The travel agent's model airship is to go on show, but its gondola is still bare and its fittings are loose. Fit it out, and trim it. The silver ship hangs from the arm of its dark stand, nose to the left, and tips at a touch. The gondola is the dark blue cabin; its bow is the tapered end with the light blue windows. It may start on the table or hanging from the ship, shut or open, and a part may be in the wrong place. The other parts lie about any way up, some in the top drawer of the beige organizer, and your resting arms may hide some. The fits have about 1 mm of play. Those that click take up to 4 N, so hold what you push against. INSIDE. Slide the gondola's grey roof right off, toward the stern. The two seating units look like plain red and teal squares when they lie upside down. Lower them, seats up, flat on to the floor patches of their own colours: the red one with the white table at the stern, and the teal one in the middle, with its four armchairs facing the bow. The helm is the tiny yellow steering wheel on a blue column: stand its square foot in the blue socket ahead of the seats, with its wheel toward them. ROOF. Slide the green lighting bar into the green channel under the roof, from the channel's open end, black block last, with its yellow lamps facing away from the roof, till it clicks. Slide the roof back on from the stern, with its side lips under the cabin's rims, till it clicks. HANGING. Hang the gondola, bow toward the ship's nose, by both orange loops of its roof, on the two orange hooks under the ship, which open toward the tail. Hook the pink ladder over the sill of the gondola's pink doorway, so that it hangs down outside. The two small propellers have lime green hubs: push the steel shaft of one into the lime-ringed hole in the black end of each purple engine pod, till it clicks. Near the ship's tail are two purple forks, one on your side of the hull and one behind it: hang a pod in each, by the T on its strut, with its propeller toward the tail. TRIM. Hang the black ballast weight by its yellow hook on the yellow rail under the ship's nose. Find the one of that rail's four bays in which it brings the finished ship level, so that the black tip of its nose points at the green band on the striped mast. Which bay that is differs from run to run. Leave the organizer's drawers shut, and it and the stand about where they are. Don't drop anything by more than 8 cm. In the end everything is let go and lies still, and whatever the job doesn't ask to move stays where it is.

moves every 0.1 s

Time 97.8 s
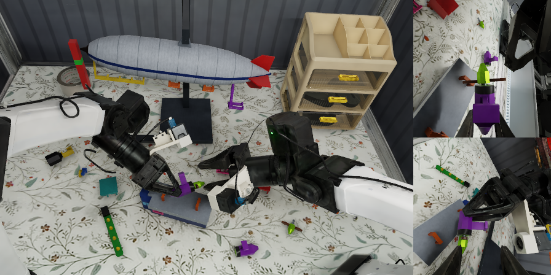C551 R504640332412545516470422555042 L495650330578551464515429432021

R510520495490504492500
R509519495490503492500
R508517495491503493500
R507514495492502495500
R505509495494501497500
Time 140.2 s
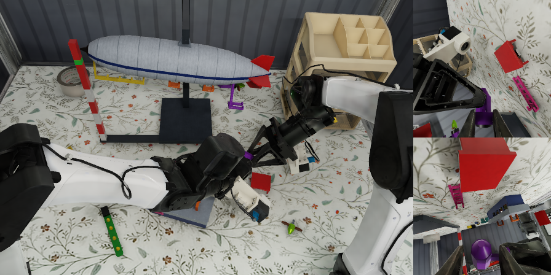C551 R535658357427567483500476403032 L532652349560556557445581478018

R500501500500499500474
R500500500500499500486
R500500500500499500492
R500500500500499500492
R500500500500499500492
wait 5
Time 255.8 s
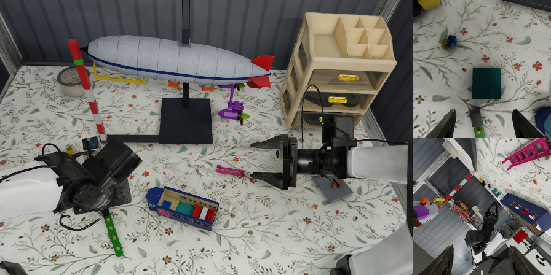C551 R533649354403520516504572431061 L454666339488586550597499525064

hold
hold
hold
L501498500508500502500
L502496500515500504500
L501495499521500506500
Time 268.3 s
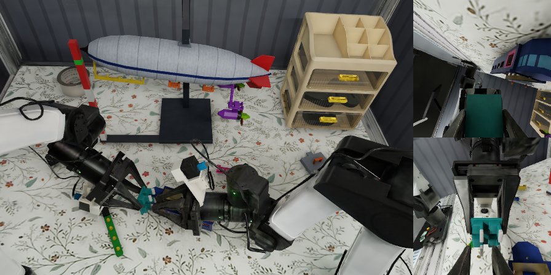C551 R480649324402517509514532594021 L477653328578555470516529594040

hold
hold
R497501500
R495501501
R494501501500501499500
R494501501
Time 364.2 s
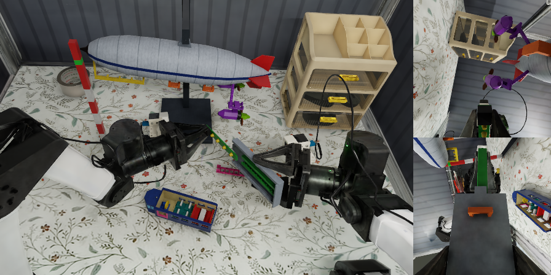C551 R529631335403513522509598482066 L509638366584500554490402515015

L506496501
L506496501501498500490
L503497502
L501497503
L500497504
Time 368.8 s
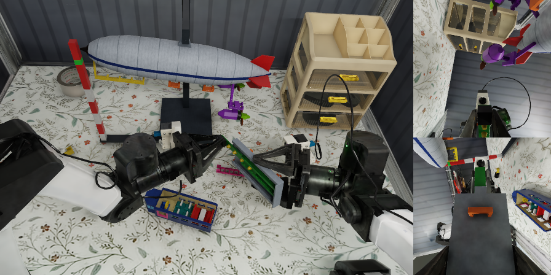C551 R529631335403513522509598482066 L517634355584499555490401513015

L509497486500499501490
L509497485
L508497486
L506498490
L505499492
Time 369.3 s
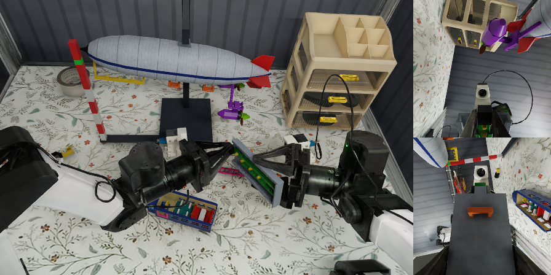C551 R529631335403513522509598482066 L521633349584499555490401513015

L503499495
L503499495
L504499494
L504499493
L505499493
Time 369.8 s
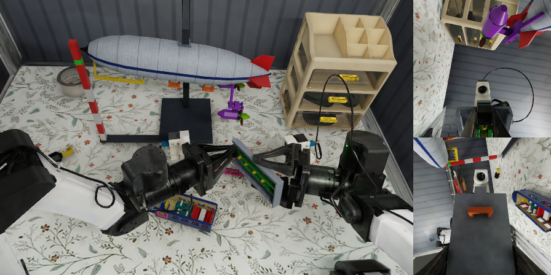C551 R529631335403513522509598482066 L522633347584499555490401513015

L503499496
L501500498
hold
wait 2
L501500498
L503500496
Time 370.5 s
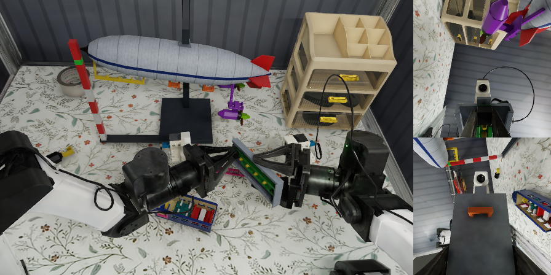C551 R529631335403513522509598483066 L523632346583499555490401513015

L504499494500499500490
L505499493
L506498491
L508498490
L509498488
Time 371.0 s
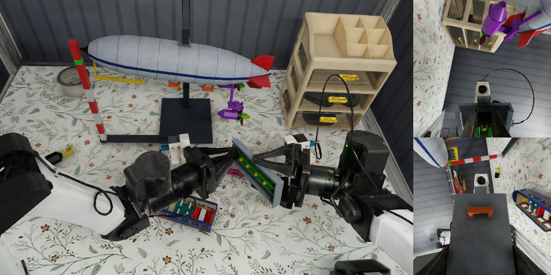C551 R529631335403512522509598483066 L523632346581499559490401513015

L510497487499503500490
L511497485499504500490
L509497488
L508498490499503500490
L508498491500504499490
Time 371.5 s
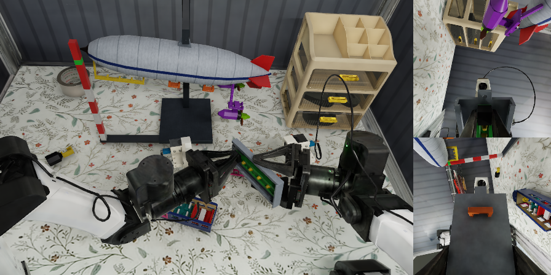C551 R529631335403512522509598482066 L524632344580500560490401514015

L508498491500504499490
L508498491500504499490
L508498491500504499490
L508497491500504499490
L508498491500505499490
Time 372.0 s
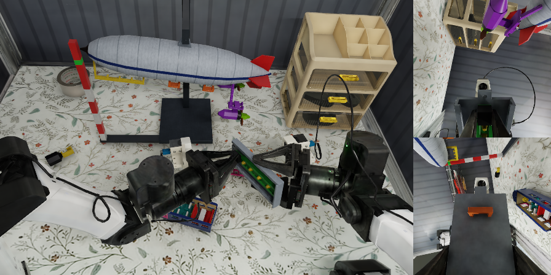C551 R529631335403512522509598482066 L524632344580500560490401513015

L508498492500505499490
L508498491500505499490
L509497489500505499490
L510497488500505499490
L511496486500505499490
L500500500500500500490
hold
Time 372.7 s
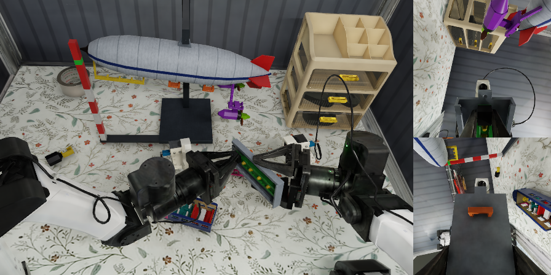C551 R529631335403512522508598482066 L524632343579500561490402514015

hold
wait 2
R501500500
L501500499500501500517
L501500499500501500517
L500500499500500500514
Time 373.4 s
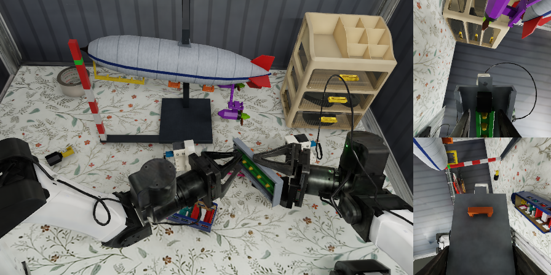C551 R529631336404513524509598482066 L525632341582500558490402514030

R499499496500497501490 L495500507500496500500
R498498495500496501490 L494500510500495500500
R498498495500496501490 L494500510500495500500
R498498495500496502490 L495501508500496500500
R499497497500497502490 L496501507500496500500
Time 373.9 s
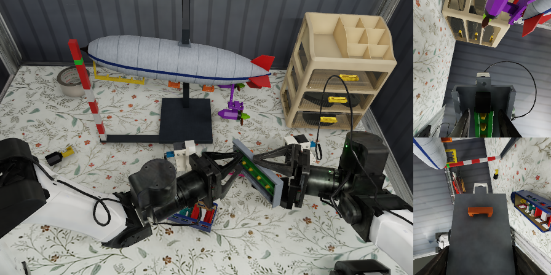C551 R529631335404513523509598482066 L525632341582500558490402514031

R499497498 L497501505500497500500
R499497499 L498501503
R500498500 L495502498
R500498501 L491501495
L485502490
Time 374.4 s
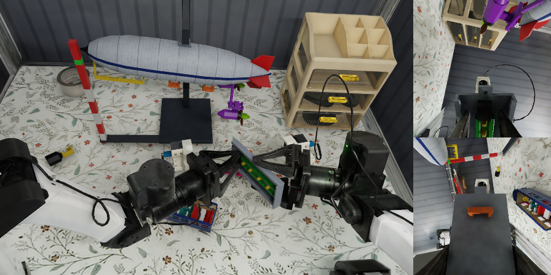C551 R529630335403512521509598483066 L524632341580500559489402514031

L481501486
L474503483497500502535
L469505481494501503535
L469512486487501507519
L473522493481501511500
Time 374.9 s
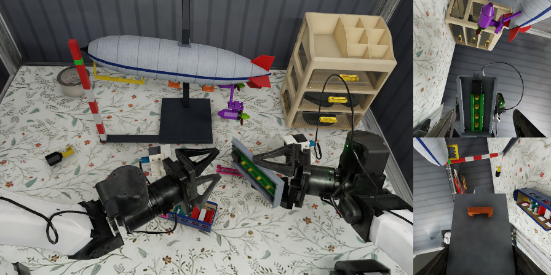C551 R529630335403512521508598483066 L513628337579501561488402517066

L477532499475502515500
L478543497471504519500
L480546495469505520500
L480542493469506518500
L479540491469506517500
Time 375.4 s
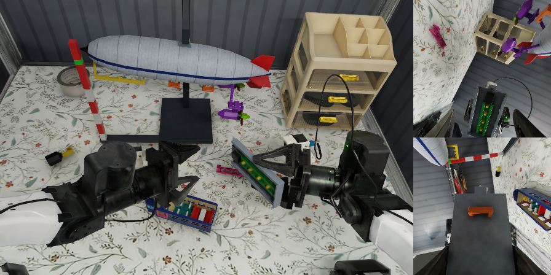C551 R529630335403512521508598483066 L503635341576529558501410543066

L478540489468506517500
L478538487468506517500
L477535486468506516500
L476534485468505515500
L475535484467505515500
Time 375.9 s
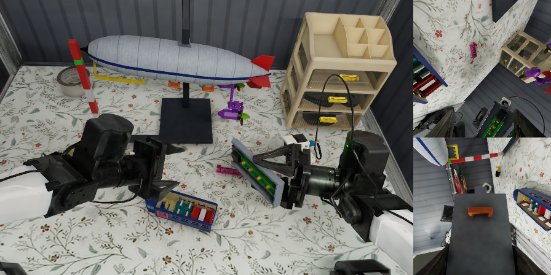C551 R529630335403512521508598483066 L494643344570556545513428568066

L475537482466506516500
L474536481467506516500
L474533480467506515500
L473531478467506514500
L475528478468506513500
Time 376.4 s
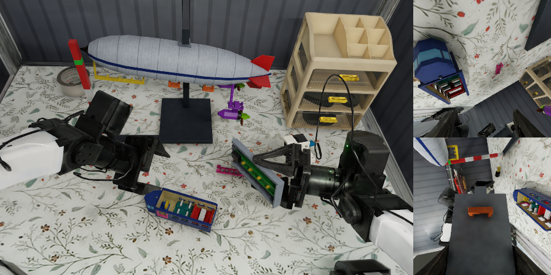C551 R529630335403512521508598483066 L485652346559577523522457587066

L477524477471506512500
L481520476474506510500
L486515475480505507500
L488513476482504506500
L489511478483503505500
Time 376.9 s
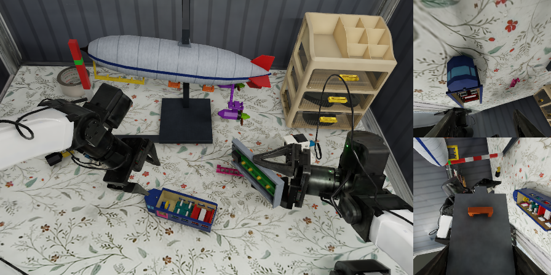C551 R529630335403512521508598483066 L479657344551586506528476593066

L489510483483503505500
L489510484483502505500
L489510483483502505500
L490510481483502504500
L492507481485502503500
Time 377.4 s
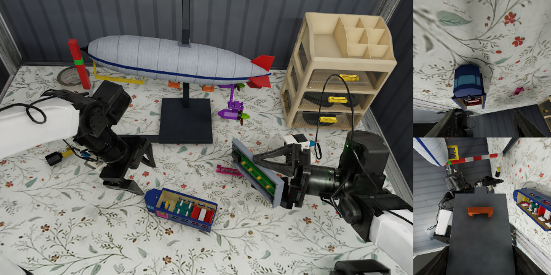C551 R529630335403512521508598483066 L476659345547588498529486595066

L495505481487502502500
L497503481489502501500
L498503483490502501500
L498504483490502501500
L499503484490502501500
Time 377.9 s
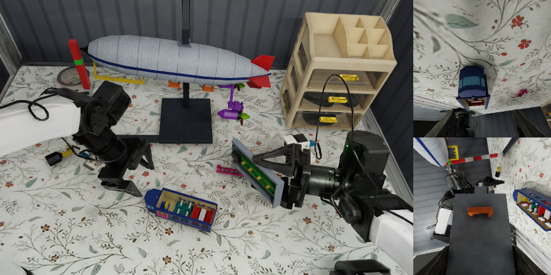C551 R529630335403512521508598483066 L476660343547588494530490595066

L498503485491501501500
L498502488494501501500
L499501492496500500500
L499501496
L500501498
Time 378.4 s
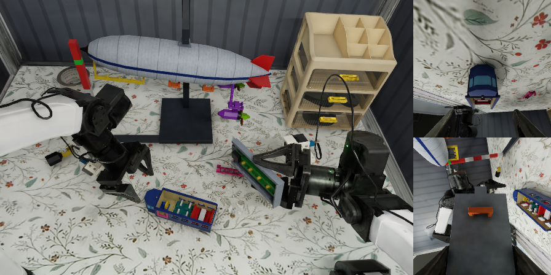C551 R529630335403512521508598483066 L475660340546588488531496595066

hold
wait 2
L502507499
L505512498
L507517497500500501500
L508520497
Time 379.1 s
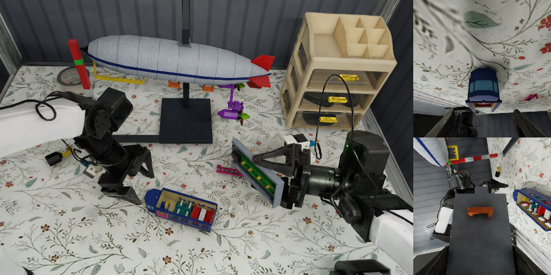C551 R529630335403512521508598483066 L476663340546588488531497595066

L509519498
L508517500
L507514501
L505510502
L504509501501498502500
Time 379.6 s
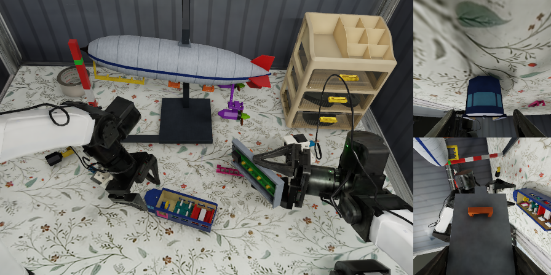C551 R529630335403512521508598483066 L479668339547588487531497595066

L503510500
L503512499
L502514498
L501511500
L500508500
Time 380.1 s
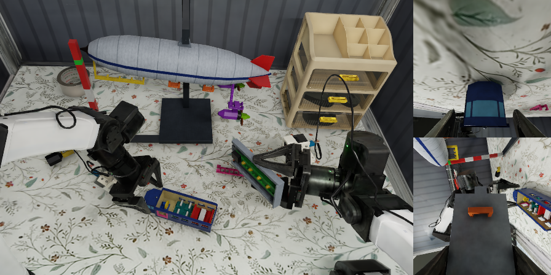C551 R529630335403512521508598483066 L480670339546588487531498595066

L500505501
L499505500
L499505500
L499505500
L499504500
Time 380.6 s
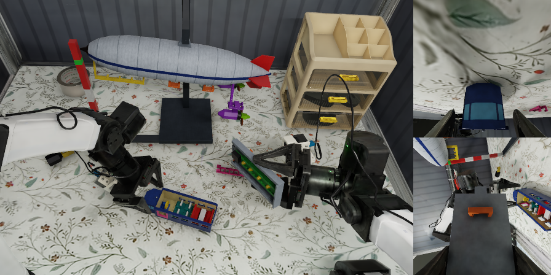C551 R529630335403512521508598483066 L481671339546588488530497595066

L499503500
L499502500
hold
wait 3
L501499499
L502498498
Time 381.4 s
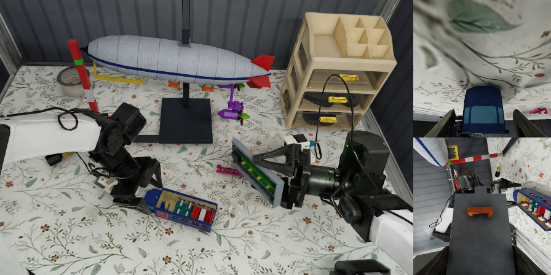C551 R529630335403512521508598483066 L480672339545589489530497595066

L502498498
L501499499
hold
hold
hold
L500499500501500499466
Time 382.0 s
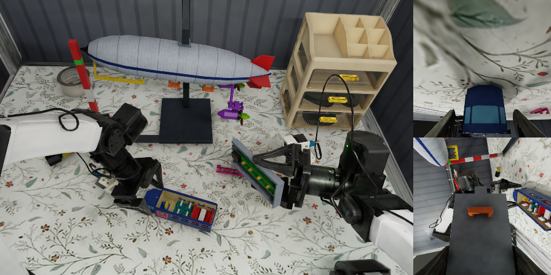C551 R529630335403512521508598483066 L481672338545589488530498595058

L500499500501500499466
L500498501501500499481
L500498501501500499491
L500498501501500499491
L501498500501500499491
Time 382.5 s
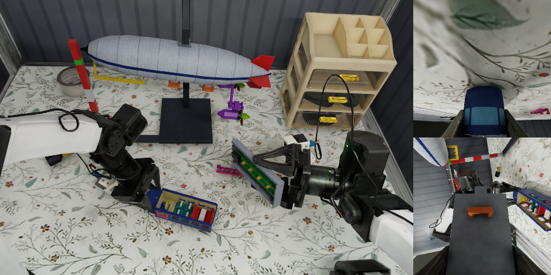C551 R529630335403512521508598483066 L481672338545589488530497595041

L501498500
L501498500
L500498501
L500498501
L501498500
L501498500
L501498500
hold
hold
L501498500
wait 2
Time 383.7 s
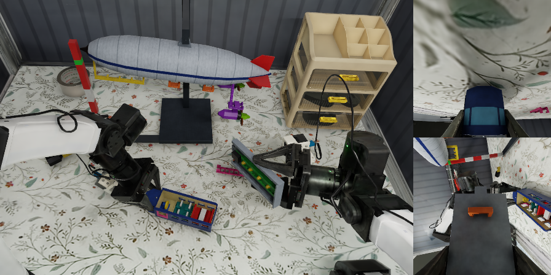C551 R529630335403512521508598483066 L481672338545588489530497595042

hold
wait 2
R500504499507496496490 L499489500
R500509498513493493490 L499479500
R499511497518489491490 L485475500500498499490
R499510494521487491490 L473475502501496498490
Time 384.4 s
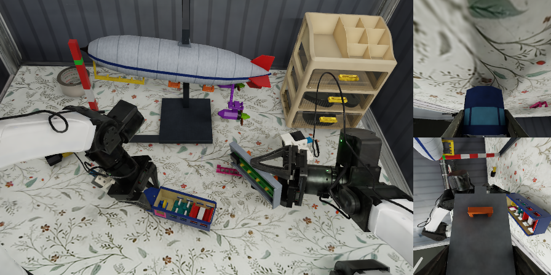C551 R529634336403517517516598493066 L479667338545589490528496596042

R499507493517489493490 L475483502500496498490
R499507491517489493490 L485492499
R499508490519488493490 L497501493497502499490
R499509491520486492490 L501503493497503499490
R499511491522486491490 L502502495498503499490
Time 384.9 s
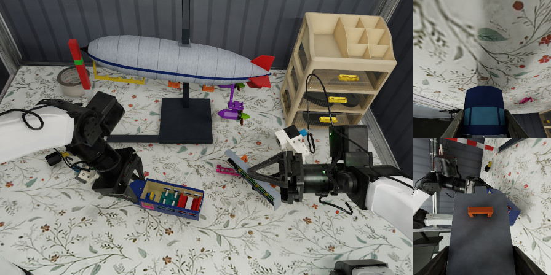C551 R528637334404525509526595518066 L472663339546588493523495597042

R499512490522485490490 L502502496498502498490
R499513489522485489490 L502502497
R499514489522485489490 L502502498
R499515490522486489490 L501502499
R499515490521486489490 L500502499
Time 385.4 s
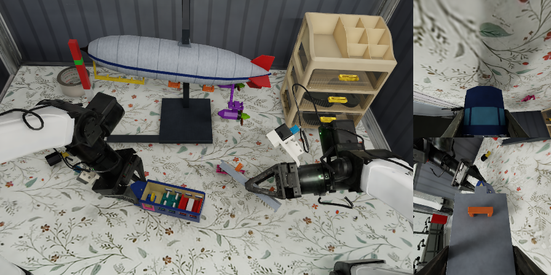C551 R528642332407536502533581548066 L473663338548587492525495597041

R499515491521486488490 L500502500
R500514492521486488490 L500502500
R500514493521486488490
R500514493520486488490
R500514493520486488490
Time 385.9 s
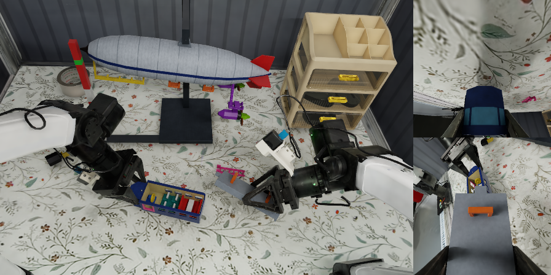C551 R527647329413549499532559574066 L473664338548587491525496597041

R500514494520486489490
R501514494520487489490
R501514494520487489490
R501514494521487488490
R501514494520488489490
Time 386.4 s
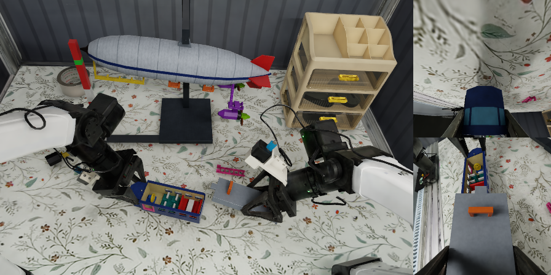C551 R527651328420560499525535590066 L473664338548587491525496597041

R501515494518489490490
R502514494514491491490
R502514495513492491490
R502513495514492491490
R502513495513492492490
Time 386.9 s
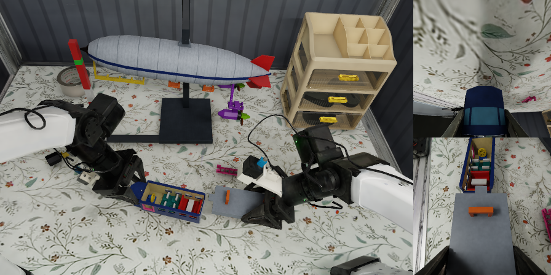C551 R527656326428569504514509598066 L473664338548587491525496597041

R502510496508495495490
R502507497504497497490
R501505496
R500504495
R500504495
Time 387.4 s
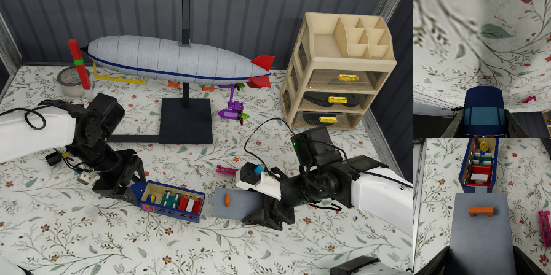C551 R527658326430571506511502599066 L473664338548587491525496597041

R500504494
R500503495
R500501496
hold
hold
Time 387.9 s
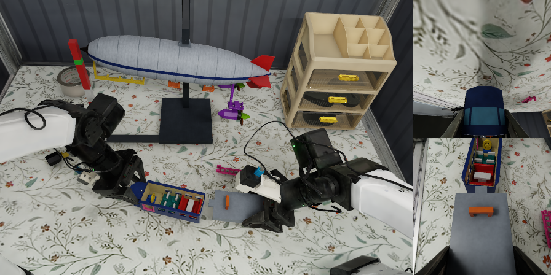C551 R527658325430571506510502599066 L473664338548587491525496597041

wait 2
R497501500
R494500501
R493500502
R492500505
R492500507499501500490
R491499508
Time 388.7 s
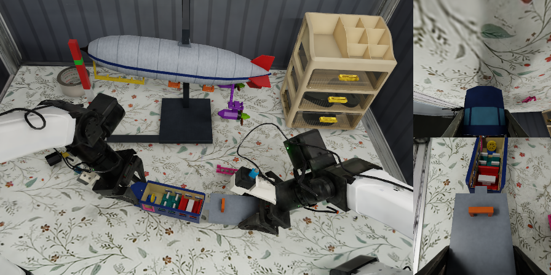C551 R525659324430572503509505599066 L473664338548587491525496597041

R494498509
R495495509
R497494510
R497494509
R497494509
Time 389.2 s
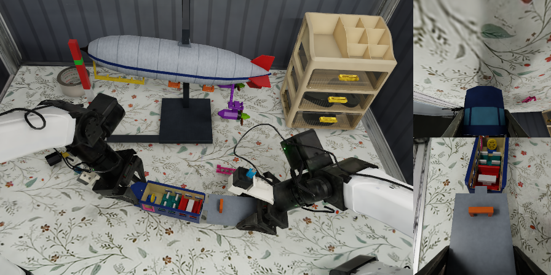C551 R524660324431572502509506599066 L473664338548587491525496597041

R497494509
R497495507
R498496505
R499498502
hold
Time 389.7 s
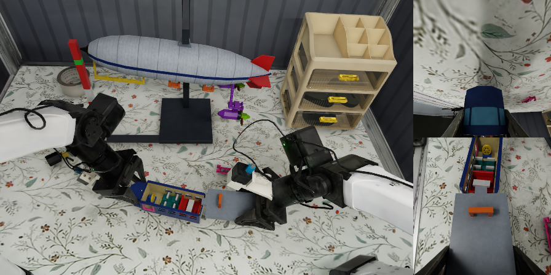C551 R523658326430571504510504599066 L473664338548587491525496597041

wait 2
R498500500
R497500501
R495500502
R495500503
R496501502
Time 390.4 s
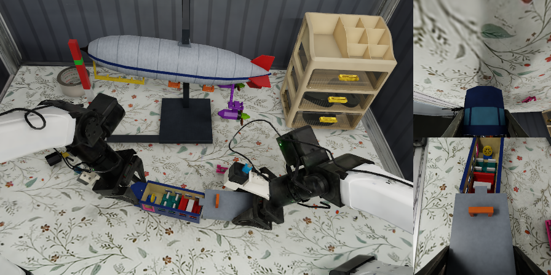C551 R522658326430572503510505599066 L473664338548587491525496597041

R497502501500500500490
R499503501
R499504500
R500504498
R500504497
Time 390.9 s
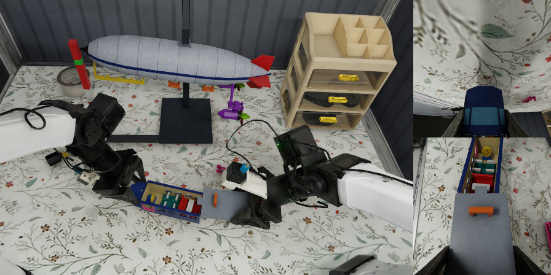C551 R521659327430572504510504599066 L473664338548587491525496597041

R500504495
R501504493
R501504492
R501504491
R501504492
